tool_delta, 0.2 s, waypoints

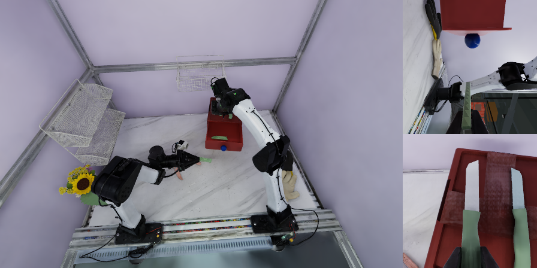R 84 577 630, -7 77 63, 100 4 6, 17. L -35 669 386, 100 -1 5, -1 -100 2, 6. Camera 847, -1 78 63, 100 2 0

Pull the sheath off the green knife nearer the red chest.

R506509510491501502483 L500500500500500500494
